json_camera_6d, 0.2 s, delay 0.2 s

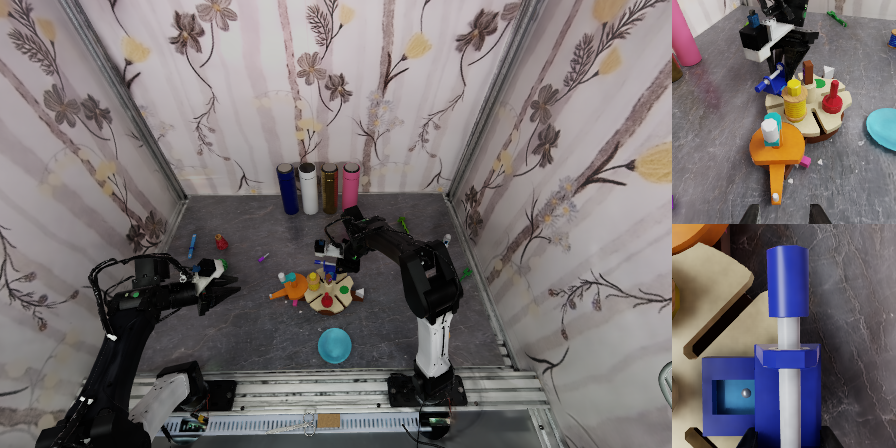R 11 142 937, -40 56 72, 11 -76 65, 29. L -264 157 735, 82 -7 56, 42 74 -53, 25. Camera 877, 0 -64 -77
{"right": {"position": [0.011, 0.142, 0.937], "rotation": [-0.909, -0.338, -0.246, 0.107, -0.757, 0.645], "gripper": 0.029}, "left": {"position": [-0.264, 0.157, 0.735], "rotation": [0.382, -0.670, -0.636, 0.420, 0.739, -0.527], "gripper": 0.025}}

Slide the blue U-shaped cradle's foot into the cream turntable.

{"right": {"position": [0.012, 0.155, 0.930], "rotation": [-0.914, -0.339, -0.223, 0.086, -0.698, 0.711], "gripper": 0.000}, "left": {"position": [-0.263, 0.157, 0.735], "rotation": [0.381, -0.672, -0.634, 0.421, 0.737, -0.528], "gripper": 0.026}}
